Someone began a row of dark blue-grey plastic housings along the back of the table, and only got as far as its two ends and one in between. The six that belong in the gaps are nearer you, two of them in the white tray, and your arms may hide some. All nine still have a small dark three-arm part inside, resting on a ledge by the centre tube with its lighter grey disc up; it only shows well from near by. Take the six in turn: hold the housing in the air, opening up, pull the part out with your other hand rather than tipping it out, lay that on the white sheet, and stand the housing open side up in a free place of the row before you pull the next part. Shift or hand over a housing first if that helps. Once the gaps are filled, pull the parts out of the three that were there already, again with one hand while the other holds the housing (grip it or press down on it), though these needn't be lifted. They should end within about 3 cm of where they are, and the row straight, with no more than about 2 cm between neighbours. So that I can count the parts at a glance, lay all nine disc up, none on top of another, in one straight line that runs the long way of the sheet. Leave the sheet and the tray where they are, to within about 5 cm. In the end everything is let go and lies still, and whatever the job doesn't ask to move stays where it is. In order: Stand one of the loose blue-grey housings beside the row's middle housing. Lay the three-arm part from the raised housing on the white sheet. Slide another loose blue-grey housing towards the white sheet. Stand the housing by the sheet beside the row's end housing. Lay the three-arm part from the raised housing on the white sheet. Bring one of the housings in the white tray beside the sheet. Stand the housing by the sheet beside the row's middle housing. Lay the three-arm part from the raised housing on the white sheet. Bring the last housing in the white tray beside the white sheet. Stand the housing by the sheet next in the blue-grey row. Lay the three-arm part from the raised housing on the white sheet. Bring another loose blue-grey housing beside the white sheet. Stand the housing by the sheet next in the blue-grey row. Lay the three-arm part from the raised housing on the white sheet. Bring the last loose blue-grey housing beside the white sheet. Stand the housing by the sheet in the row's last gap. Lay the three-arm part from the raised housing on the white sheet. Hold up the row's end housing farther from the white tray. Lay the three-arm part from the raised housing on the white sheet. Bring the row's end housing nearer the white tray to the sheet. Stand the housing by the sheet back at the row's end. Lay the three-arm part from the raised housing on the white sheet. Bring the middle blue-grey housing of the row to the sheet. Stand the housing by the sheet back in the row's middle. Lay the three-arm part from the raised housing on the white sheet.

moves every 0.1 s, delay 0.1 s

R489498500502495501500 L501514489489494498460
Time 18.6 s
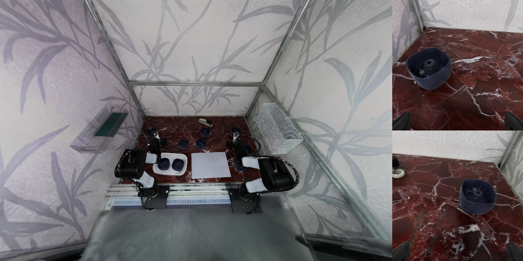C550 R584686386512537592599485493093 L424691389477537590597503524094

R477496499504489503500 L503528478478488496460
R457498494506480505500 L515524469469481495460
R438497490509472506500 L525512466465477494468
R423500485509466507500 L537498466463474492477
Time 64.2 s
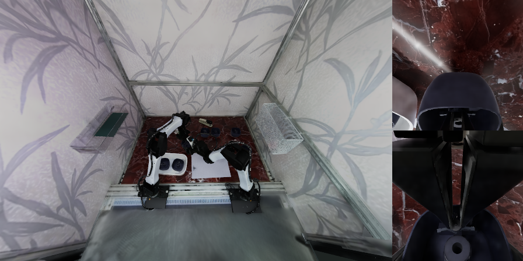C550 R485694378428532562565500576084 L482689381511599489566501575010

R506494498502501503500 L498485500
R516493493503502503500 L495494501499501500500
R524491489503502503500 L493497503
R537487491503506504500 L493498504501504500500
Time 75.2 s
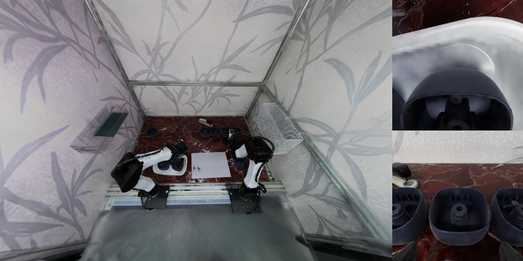C550 R577698405496531595600500504080 L470704336502600508596501472025

R492499497500497500500 L498496497498500501494
R484497493501495500500 L495493494497500502504
R466497484501489500500 L493481491496499503500
R452495477502484500500 L492469490495499503500
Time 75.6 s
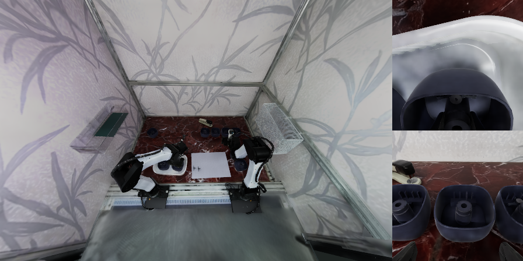C550 R574699403494532595600500506080 L470703335501600507596501472025

R438492470503480501500 L498452500498494501500
R431491467503477501500 L503441508501489499500
R428491465503476501500 L510447525503475498500
R428492465502475501500 L513458536503464498500
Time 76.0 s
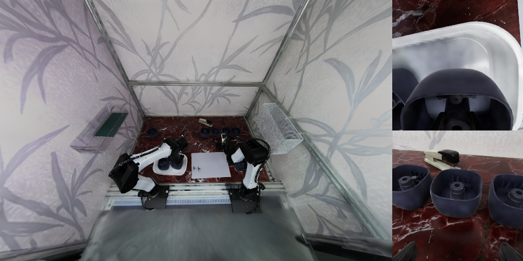C550 R555700393475533591597500526080 L471691337499600506597502476025

R428493464502475500500 L516477549501452500500
R428494463502475500500 L518490558499444501500
R428495462502475500500 L520496564500442500500
R429496461501475500500 L521497566502442500500
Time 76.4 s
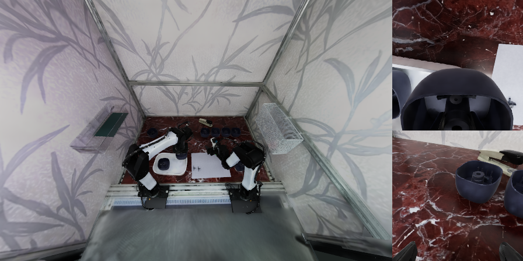C550 R528700379449533580585501553080 L480685357497600506597501526025

R434496465501477500500 L520506561503449499500
R437496470502479500500 L519516556503455498500
R452498480501484499500 L511529540502467498500
R465504486500488498500 L507536531502476499500
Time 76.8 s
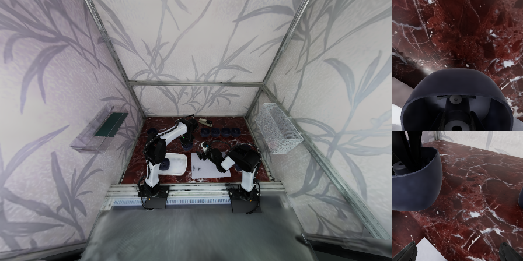C550 R510697369433529569572501569080 L487690374495600506579500561025

R482509493499493497500 L503530519502485499500
R491511498498496496500 L501523513502491500500
R495510499498497496500 L498515507501494500500
R495508500499497497500 L495511503500496500500
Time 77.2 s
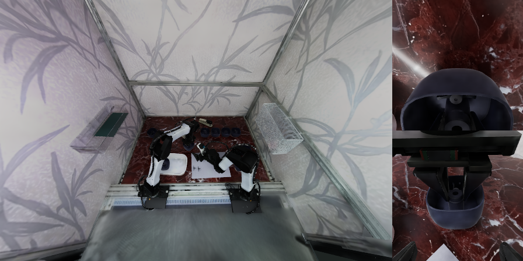C550 R504697366430529565568501573080 L489700379495600506570499571025

R495506500499497497500 L494509501500497501500
R495506500499497497500 L494508501
R496506500499498498500 L495506501
R498506499 L495505501
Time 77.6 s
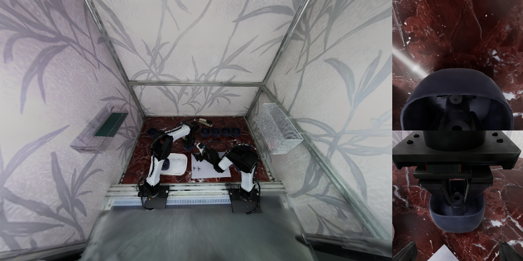C550 R503697366429529564567501574080 L489703379495600506569499572025

R500505499 L494504501
L494503500499498501500
L494502500499498501500
L494502500498498501500
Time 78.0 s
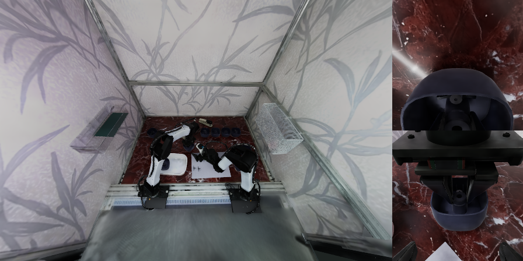C550 R503699366429531563566501575080 L489703379495600507569499572025

L494502500498498501500
L494502500499498501500
L495500500
L497499499
L498499498
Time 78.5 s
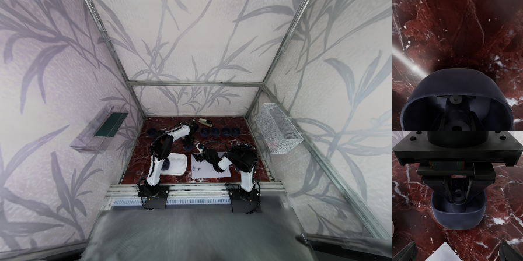C550 R503699366429531563566501575080 L488704380495600506569499573025

L499499499
hold
hold
hold
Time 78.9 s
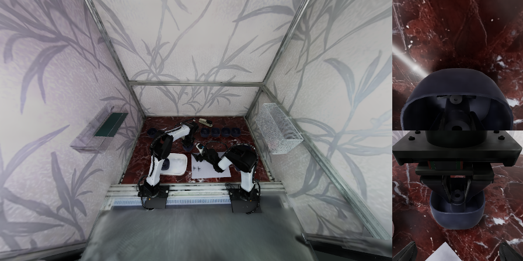C550 R503699366429531563566501575080 L488704380494600505568500573025

hold
hold
R500499500500500500514 L500499500500500500514
R500499500500500500514 L500499500500500500513
R500499500500500500508 L500499500500500500509
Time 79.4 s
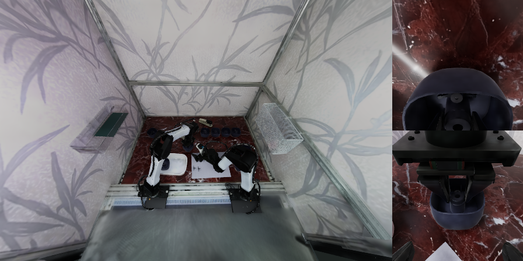C550 R503699366429531563566501575089 L488704379494600505568500573033

hold
R498500503 L499495498499500501500
R495502506 L498490496498500501500
R493502508 L498480495497501500500
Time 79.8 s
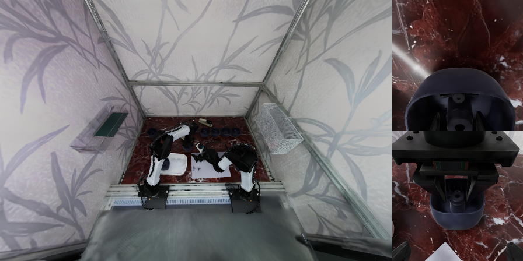C550 R503698366429531563566501575093 L487704379493600504568502573038

R491504509 L499471495496502499500
R495504506 L492463496493503494500
R497504503 L484459497490503490500
R500505501 L472461501488502485500
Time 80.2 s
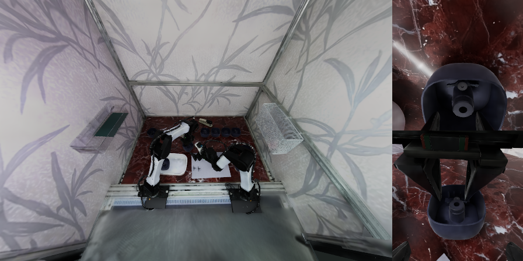C550 R501698368428529563566500575093 L485698379493600500568505573038

R500505500 L466460505487501482500
R500504501 L472466507492501484500
R500504500 L481473509496500487500
R500504500 L495485501497502492500
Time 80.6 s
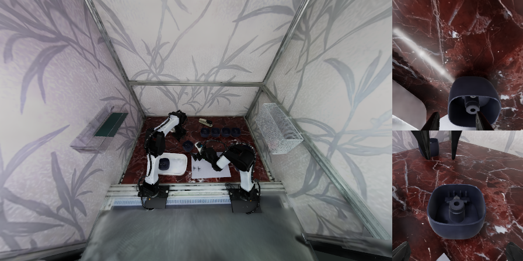C550 R501698368429530563566500575093 L471688385505600492564503577038

R500503500 L506491496498504494500
R500503500 L509495495498504495500
L509497496499503495500
L509497497499502496500
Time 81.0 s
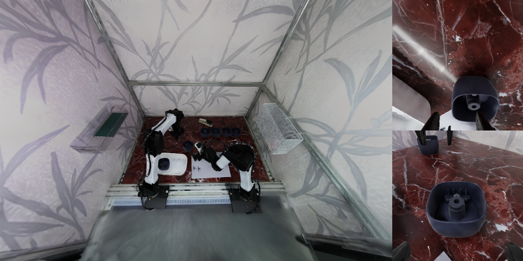C550 R501699368429531563566501575093 L470686385508599490565502576038

L509497498500502496500
L507497498500502497500
L506497499500502497500
L504497500
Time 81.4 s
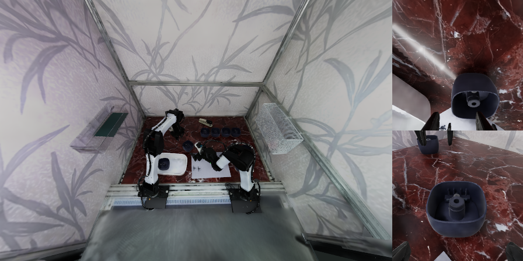C550 R501700368429531563566501575093 L471686384510599489566502575038

L502498500
L500498501
hold
hold
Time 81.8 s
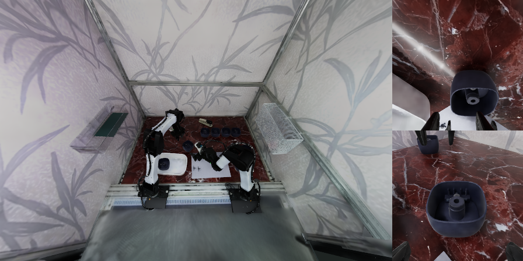C550 R501700368429531563566501575093 L472686384511599489566501575038

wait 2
R499500502501501500500 L506499500500500501484
R498501503500502500500 L513499499500500501484
R493502505 L522500500499501501492
R489503507500503500500 L526504500
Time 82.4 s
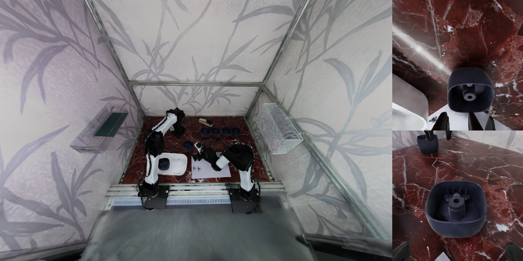C550 R500700369429531563566500575093 L475683385512599491568498573022

R485507510 L522508500497500501500
R483511513 L516512498497499502500
R483512516498502498500 L508512496497498502500
R483510518498502498500 L505510496497498501500
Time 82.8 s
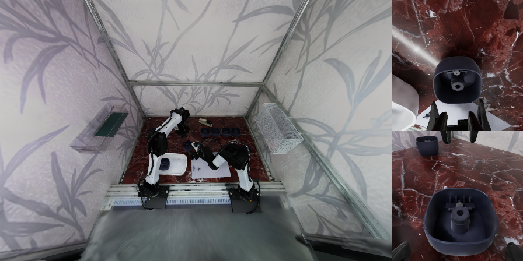C550 R494702373429530564567500574093 L482683385511599492570498572022

R484507518 L503510497497498501500
R486506517 L501510497497498501500
R491506512499502499500 L501510497497498501500
R495505508 L501510498497498501500
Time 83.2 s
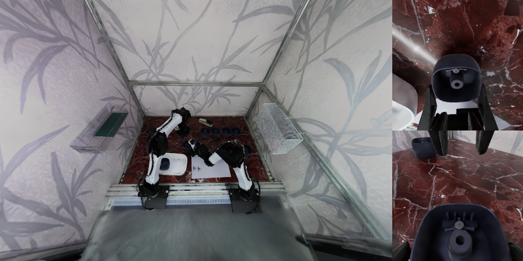C550 R488702379429530564567500574093 L483683384511599492570498572022

R500505505 L501510498498499501500
R501503503 L500510498498499501500
R502502502 L500510498498499501500
R502502502 L500509498498499501500
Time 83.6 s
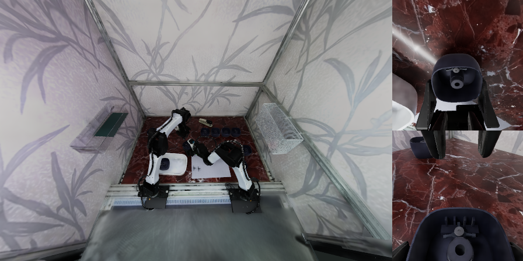C550 R487703380429531564567500574093 L483683384511599491569499572022

R502502502 L500507499
R502502502 L501506500
R502501502 L500505500
R502501501 L500503500
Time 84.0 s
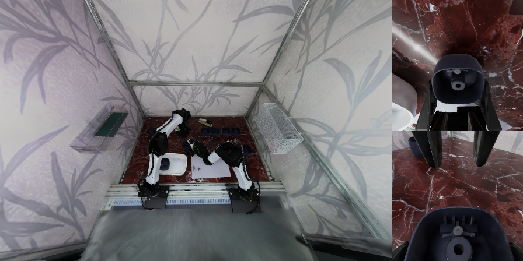C550 R487703380430531564567500574093 L483685384511599490569500573022

hold
hold
hold
R500500500500500500494
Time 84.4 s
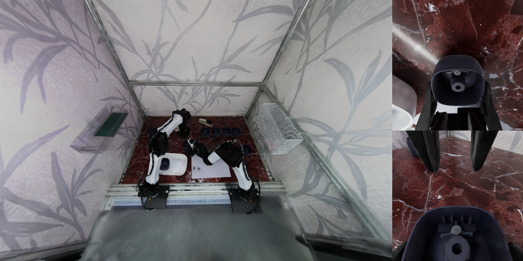C550 R487703380431531565568500573093 L483685384511599490569500573022

R500500500500500500494
R500500500500500500487
R500500500500500500487
R500500500500500500487
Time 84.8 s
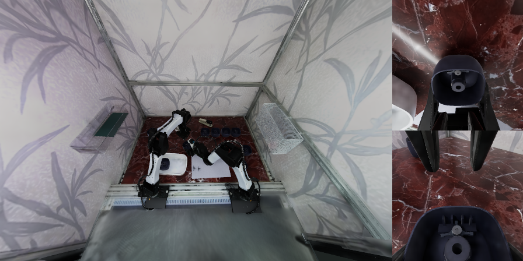C550 R487703380431531565568500573085 L483685384511599490569500573022

R500500500500500500494
R500500500500500500494
R500497500500500500494
R500494499500500500504
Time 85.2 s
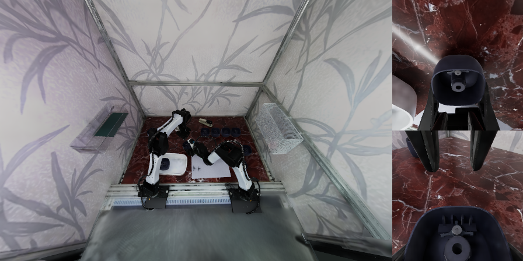C550 R487703380431531565568500573084 L483685384511599490569500573022

R500488499
R500482498499500499500
R500475498
R499469497
R497464499
R495462500504499504500
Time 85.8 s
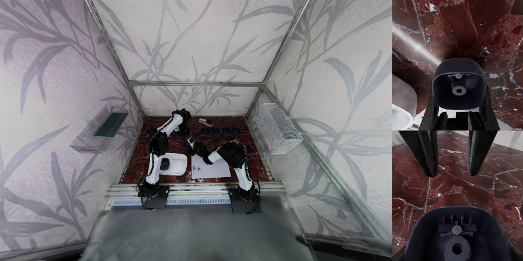C550 R488702380432536564569500573084 L483685384511599490569500573022

R495467500504499504500
R495472500504499504500
R495474500504499504500
R494473501504499505500
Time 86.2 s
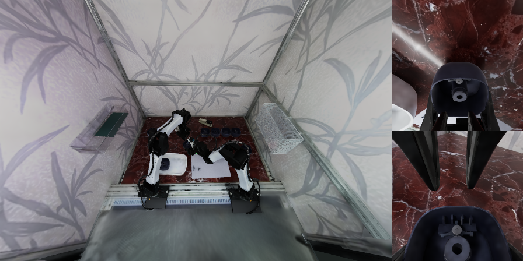C550 R488700379432537564569500573084 L483685383511599490569500573022

R494472501505499505500
R494475501504499505500
R495483501503499504500
R497492500
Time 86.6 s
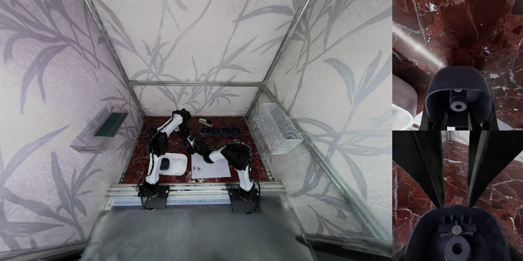C550 R487693380431532565568500573084 L483685383511599490569500573022

hold
hold
hold
hold
hold
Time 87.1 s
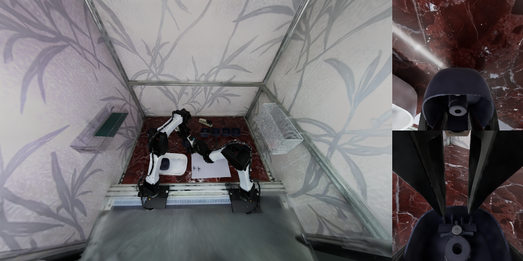C550 R487693380431531565568500573084 L483685383511599490569500573022

hold
R501502499
R501503499
R501503499
